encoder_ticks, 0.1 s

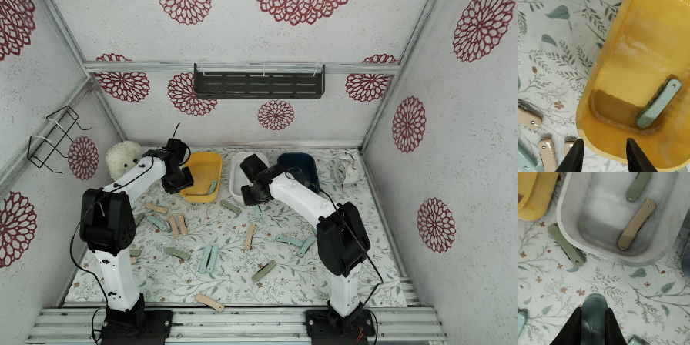R joints 35 109 92 -53 1 19, 369 -43 132, 34 20 -92, 30 -95 -10, 22. L joints -11 117 96 -53 -6 -35, 447 229 97, 29 0 -96, 39 -91 11, 38. Camera -125 -53 879, 64 -1 -77, -1 -100 1
2446,3293,3091,1446,2061,2265,22,1923,3377,3135,1440,1981,1650,38

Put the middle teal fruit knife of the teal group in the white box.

2425,3384,3241,1406,2047,2286,0,1946,3323,3091,1415,1913,1521,39
